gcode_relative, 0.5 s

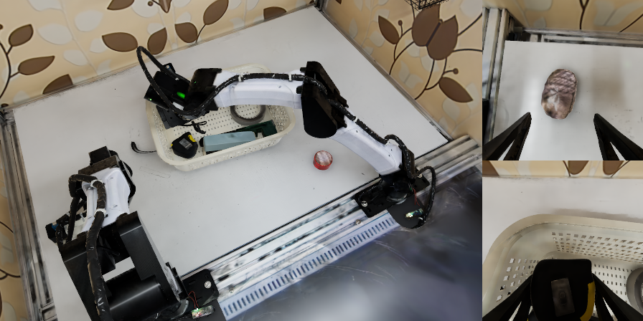R 439 102 80, 64 2 -76, 3 -100 0, 75. L 189 391 65, -1 50 -87, 100 3 1, 87. Camera -167 217 811, 45 -23 -86, -45 -89 0

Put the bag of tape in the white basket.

T1 G91 G1 X1.3 Y0.3 Z-17.9 A0.0 B0.2 C0.0 S57.3
T2 G91 G1 X-5.5 Y3.6 Z-4.8 A0.2 B0.1 C-5.2 S87.3
